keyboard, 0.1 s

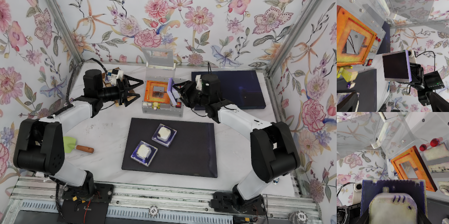R 44 667 550, -70 38 60, 36 92 -16, 51. L -122 645 539, 90 22 38, 25 -97 -2, 94. Camera 865, 0 83 55, 100 -1 0

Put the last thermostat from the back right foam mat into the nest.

R> a9 r2 j2 x16 L> d5 r3 w3 l2
